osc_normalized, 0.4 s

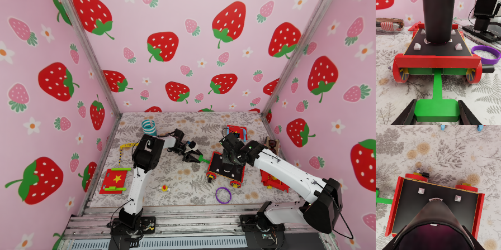R 265 -175 167, 48 -9 -87, -18 -98 0, 60. L 328 -23 53, -36 -90 -23, -93 37 1, 47. Camera -132 66 863, 67 -2 -74, -2 -100 1

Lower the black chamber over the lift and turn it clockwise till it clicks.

[-0.017, 0.002, -0.041, -0.010, 0.029, -0.012, 0.62, 0.000, 0.000, 0.000, -0.001, -0.004, -0.002, 0.17]
